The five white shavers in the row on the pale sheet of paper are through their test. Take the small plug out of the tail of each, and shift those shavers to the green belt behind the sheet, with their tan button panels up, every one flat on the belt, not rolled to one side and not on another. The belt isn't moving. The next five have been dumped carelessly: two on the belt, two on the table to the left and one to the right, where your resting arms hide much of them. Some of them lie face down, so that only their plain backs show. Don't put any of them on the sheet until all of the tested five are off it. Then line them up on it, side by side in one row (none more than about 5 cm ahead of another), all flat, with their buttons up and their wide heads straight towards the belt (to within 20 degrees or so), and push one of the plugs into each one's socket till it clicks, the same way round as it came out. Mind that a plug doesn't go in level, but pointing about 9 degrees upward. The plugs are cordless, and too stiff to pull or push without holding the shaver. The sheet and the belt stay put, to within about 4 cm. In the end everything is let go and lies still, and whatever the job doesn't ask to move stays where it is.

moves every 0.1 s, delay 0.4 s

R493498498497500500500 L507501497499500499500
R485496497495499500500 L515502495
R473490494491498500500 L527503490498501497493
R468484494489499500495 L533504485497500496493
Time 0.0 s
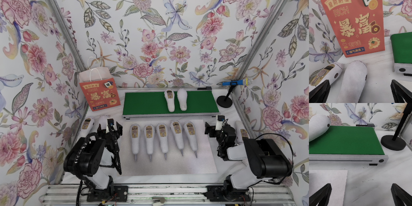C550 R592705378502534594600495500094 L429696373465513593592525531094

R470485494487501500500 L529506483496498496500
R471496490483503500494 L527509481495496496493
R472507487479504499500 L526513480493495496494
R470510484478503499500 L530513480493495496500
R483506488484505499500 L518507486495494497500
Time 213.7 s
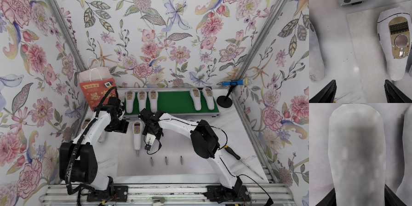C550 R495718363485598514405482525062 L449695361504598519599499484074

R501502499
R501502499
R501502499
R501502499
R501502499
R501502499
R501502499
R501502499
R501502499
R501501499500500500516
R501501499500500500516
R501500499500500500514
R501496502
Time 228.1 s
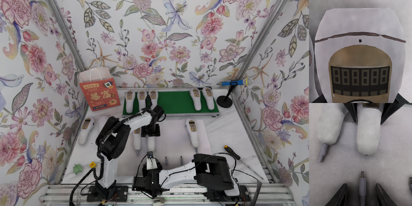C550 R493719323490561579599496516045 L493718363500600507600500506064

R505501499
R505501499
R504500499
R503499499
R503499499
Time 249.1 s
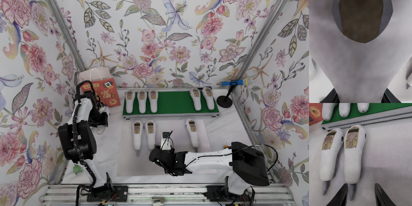C550 R505701340473560575595527512045 L423697369512599503599488507050

R497478508495488521508 L548481495504500477490
R495476507495486523508 L551482493504500475490
R497477506496487521505 L545482494504500477490
R498475506496487522505 L547480496505500475490
R496473505496485523505 L550479498506500474490
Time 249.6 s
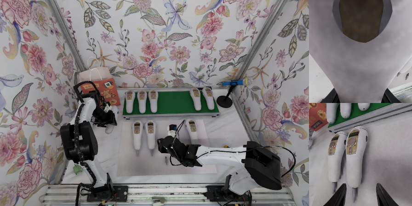C550 R508699346456562565587546516049 L438694368533594503594467506050

R496474504497487521500 L544479499506500476490
R497473505497486522505 L548478499506501474490
R497471504497485524500 L550476500506500472490
R497472503498487522500 L544477499506500475490
R499472504498487522500 L547475499506500473490
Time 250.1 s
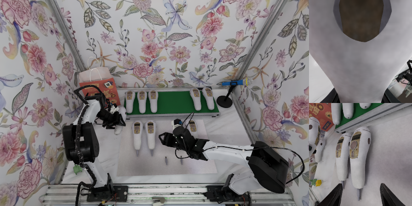C550 R512697351440559554576563515059 L452693365552585501585448507050

R498472503497485523500 L549472500507500471490
R498475502498487521500 L543473500507500474490
R500478504497487521508 L547472500507500472490
R499476503496485522508 L549470501507500470490
R499476502497486520505 L542470501507500472490
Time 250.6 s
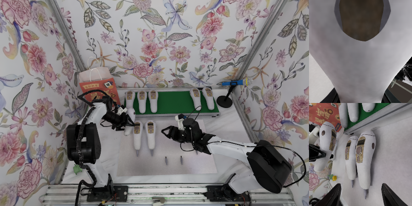C550 R515693356425551543561578514064 L467692364569572500572431508050

R501473505498487521505 L544468502508501471490
R499467505499486523505 L546465503508501469490
R499466506501487521500 L540465502509501471490
R502465508501487522500 L543463501509502470490
R502465506501486522500 L542460503510502469490
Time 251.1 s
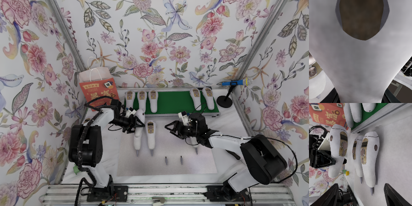C550 R518692360414541531545589507073 L483692362583556500555417510050

R502467505501487520500 L538459503511503471490
R503469503502488518508 L535456503513505472490
R502469501503488516508 L530455503515505474490
R502471501504489515500 L525459501515506477490
R502474500505491513500 L521466498513506481490
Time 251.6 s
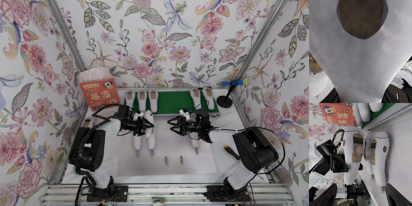C550 R521689365405525521525597500076 L497692361593536503535408516050

R502476498505492511500 L516469496513506484490
R502477497506493509500 L511470495513506486490
R503479498506494508500 L509472495514505488490
R503481499506494507500 L508475493513505489490
R504483499506495507500 L509478492513505490490
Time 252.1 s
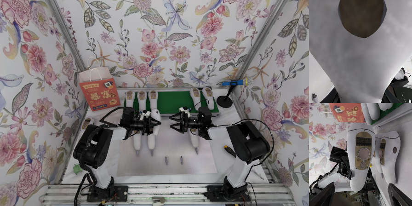C550 R522685368401511513511599495084 L508688363599516505515402516050

R504483499506495506500 L509479492513504490490
R503484498506495505500 L505481493513504492490
R502485497507496504500 L501481494513503493490
R502486496507497504500 L499481495513502494490
R502488496507497503500 L498483495513502495490
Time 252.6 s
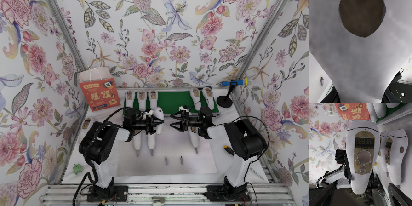C550 R523683369401505510504600494084 L512685363600507504506401515050

R502490496506497502500 L498485495513502496490
R502492496505498502500 L498487495512502496490
R501494498504499501500 L498487495512502496490
R501495499503499501500 L499487496511502497490
R501498499 L500489497509501498490
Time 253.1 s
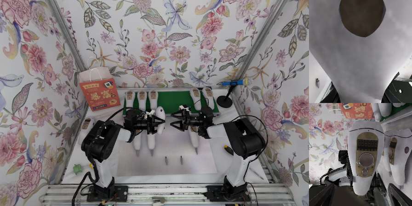C550 R523681369400502507502600495084 L513683363600504503503401514050

L500492498507501498490
L500493499505500499490
L499494500503500499490
L500497500
L500497500
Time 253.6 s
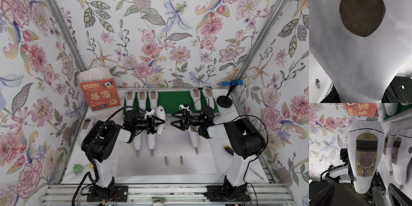C550 R524679369400500505500600500084 L513682361600501501501400508050

L500497500
L500497500
R492500502 L500498500
R484500504498499500500
R473500505498498500500
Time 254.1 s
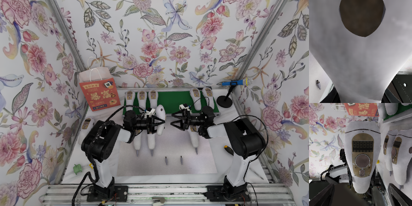C550 R524679369400500505500600500084 L513681361600500501500400504050

R468502506497498500500
R469506506496499499500
R478508506495500498500
R482507506496501498500
R484507505496502499500
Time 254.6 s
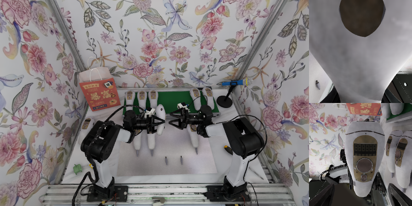C550 R520677369400499503499600502084 L513680361600500501500400503050

R484508505497502499500
R485508504497502499500
R486506504498502499500
R487504504
R487505504
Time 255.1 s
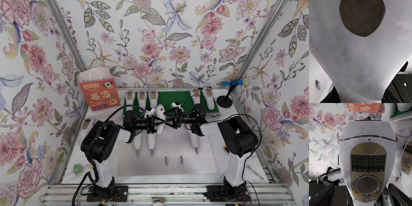C550 R512678370400499501499600500084 L513680361600500501500400503050

R487507504497501499500
R490507504497501499500
R493507504497501499500
R495506503497501499500
R496506503
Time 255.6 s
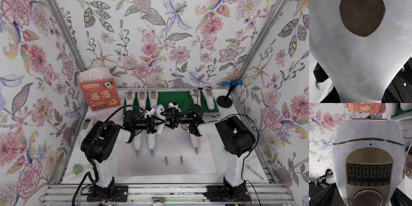C550 R508677370400499502499600501084 L513680361600500501500400504050

R496506503
R495506503
R496505502
R497503500
hold
hold
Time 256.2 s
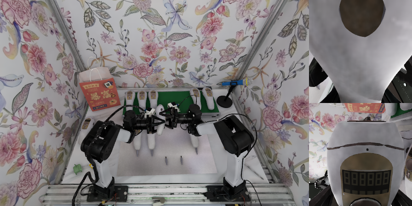C550 R507678371400499502499600499084 L513680361600500501500400504050

hold
hold
R500499500501500500482
R500499500501500500482
R500499500501500500460
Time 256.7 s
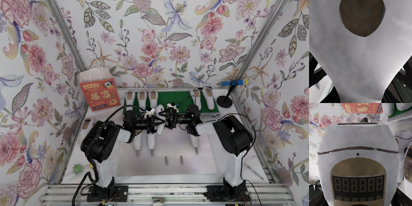C550 R506679371400500503500600497084 L513680361600500501500400504050

R500499500500500500467
R500499500500500500468
R500499500501500500468
R500499500501500500468
hold
